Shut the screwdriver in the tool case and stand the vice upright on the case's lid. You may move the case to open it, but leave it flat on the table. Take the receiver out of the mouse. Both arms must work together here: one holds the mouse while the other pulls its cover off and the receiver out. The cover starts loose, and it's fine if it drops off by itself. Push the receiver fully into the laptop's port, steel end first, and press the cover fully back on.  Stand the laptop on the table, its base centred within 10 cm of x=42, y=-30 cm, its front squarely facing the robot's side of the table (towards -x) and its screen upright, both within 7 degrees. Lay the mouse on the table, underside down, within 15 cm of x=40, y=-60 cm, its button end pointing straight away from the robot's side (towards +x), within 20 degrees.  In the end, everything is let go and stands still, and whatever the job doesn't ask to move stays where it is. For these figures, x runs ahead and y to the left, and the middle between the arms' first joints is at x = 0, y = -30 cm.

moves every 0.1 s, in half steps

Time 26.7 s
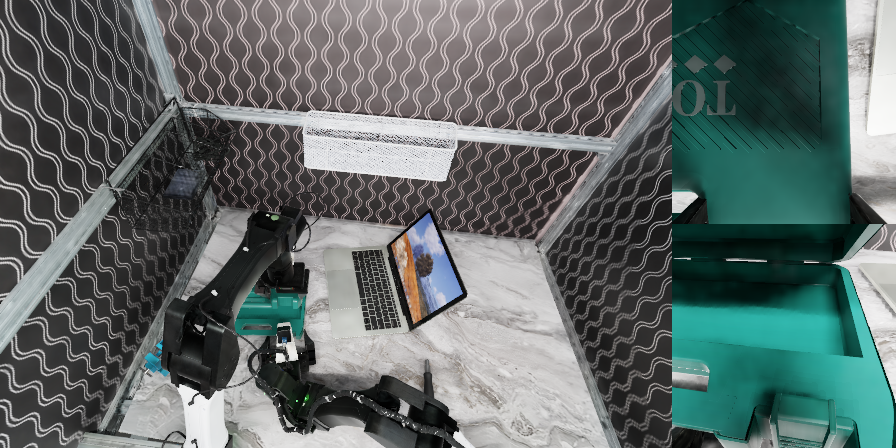C548 R470720347486533593599499516092 L470687352497600502600503504074

R498492502505502506500 L488526501493498511500
R498490504505502506500 L488526501493498511500
R498492504505502506500 L488524501493498511500
R499486492505502506500 L488520499493498511500
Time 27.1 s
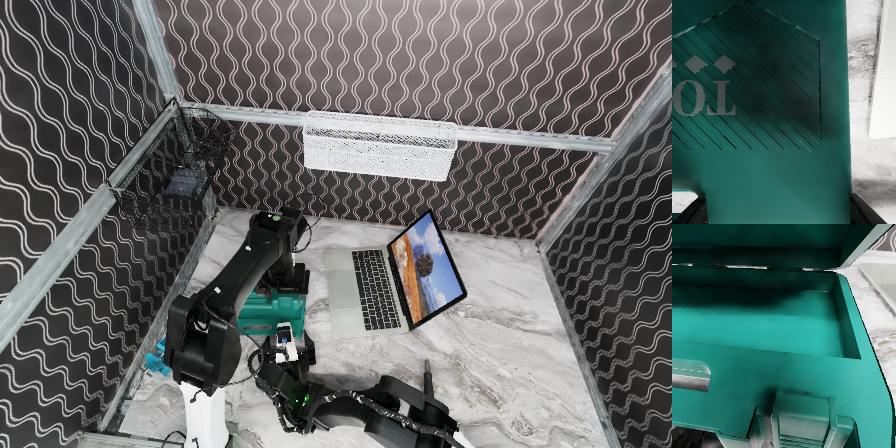C548 R470720347486533593599499516092 L470689353496600500600504504074

R502480480505502506500 L490512497495498509500
R515472454500502504500 L490500501499500506500
R529462432498502500500 L490492505503500506500
R528462441 L490490505
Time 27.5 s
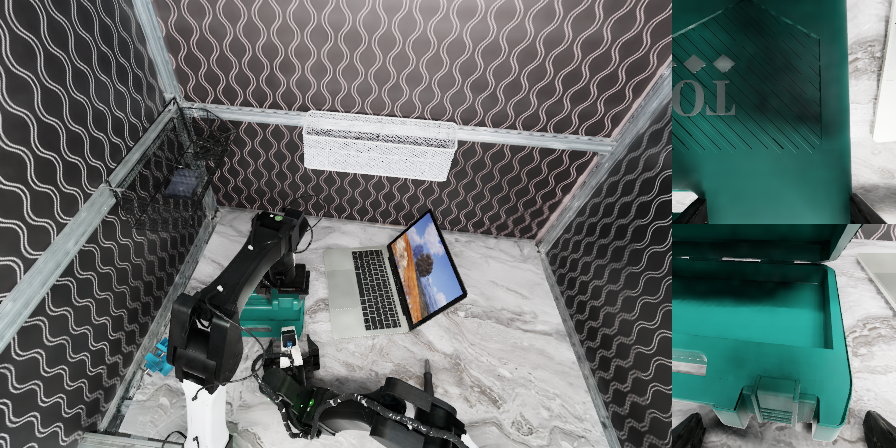C548 R473720342484537592599501517092 L470689353495600499600505505074

R541456449497504494495 L492480517508500503500
R556448458495504489495 L493470529514500502500
R566444463493504487495 L494464537518502502500
R569436466489502487495 L497460545522502502500
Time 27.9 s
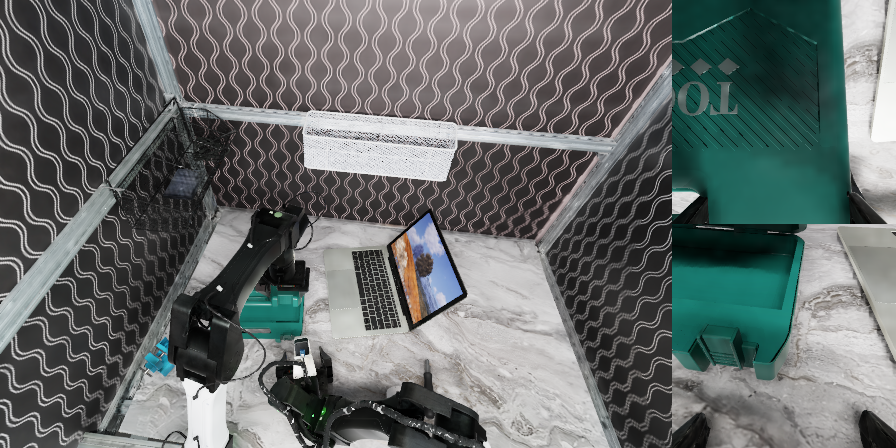C548 R483721335487547587599497516086 L470687354494600501600506505074

R569436470487500487495 L497458549524502501500
R574440474484500486495 L496458557528502503500
R576442476482500486495 L494458559528502503500
R580446479480502486495 L493458561530504503500
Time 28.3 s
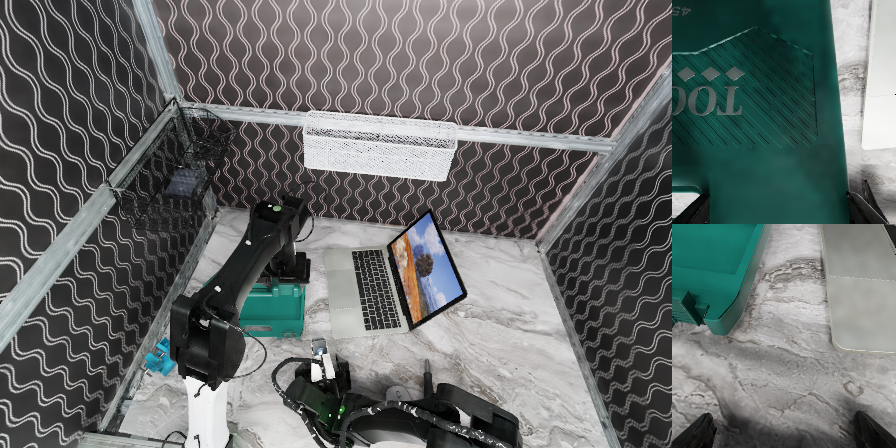C548 R495719329490560579599495516079 L470682358494600507600506506074

R576450482482500486495 L492460559530504503500
R576452480478500486495 L492466553528502503500
R576454478476500487495 L492468553527502503500
R568456480481498488495 L492470551526502501500
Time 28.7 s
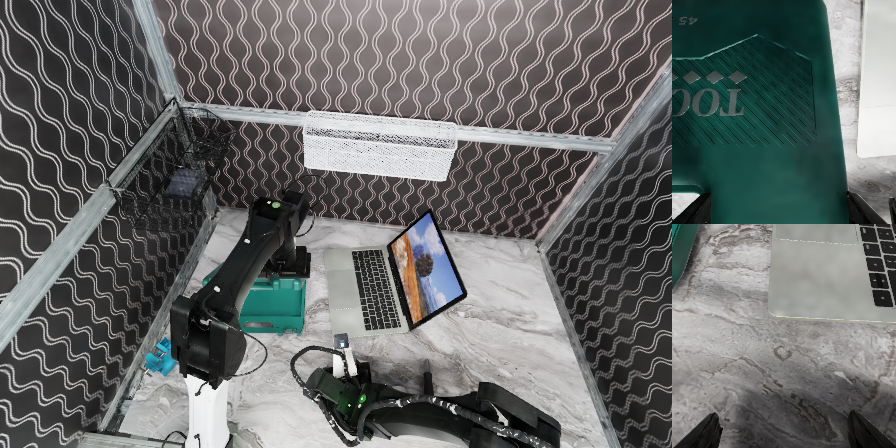C548 R508717325496574567599494513073 L470680361494599512600506507074

R572458480479498488495 L491474547524504501500
R576462478477498488495 L490478541522504502500
R564462481481498490495 L490478539520504502500
R566460481479498492495 L492478539520504502500
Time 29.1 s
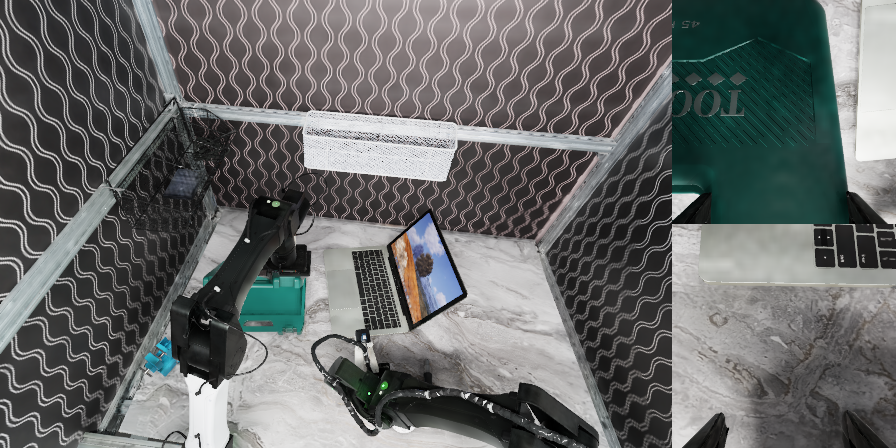C548 R521716320500585553599494509066 L470679362494599513600505507074

R570462480477498492495 L492478539520504502500
R561464483481498494495 L492482535518502502500
R565464485479498494495 L495486527514502502500
R568466480475498497495 L498490516510502501500
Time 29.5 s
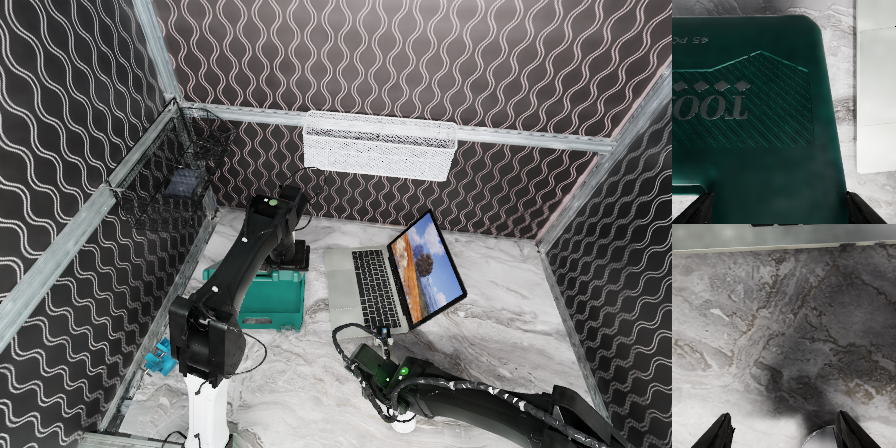C548 R532714317504593536600495503059 L470678366493598520600505506074

R557468484481496496495 L499492508506502501500
R563466483480496498495 L498494502
R566468481478496498495 L498496498
R553470486484494498495 L498496496
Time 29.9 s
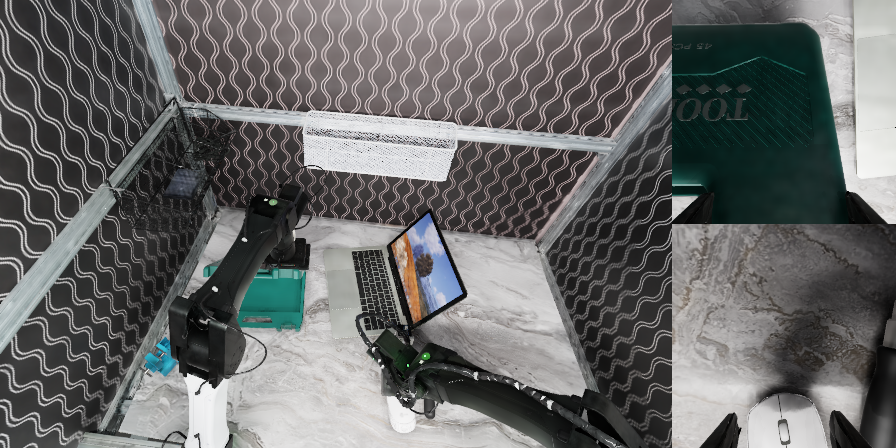C548 R542713313504598519600497494052 L470678367494597522600505505074

R557470488482494498495 L498496496
R555474486482492500495 L498496496
R549472489484490502495 L498496496
R547470493488490501495 L500496496
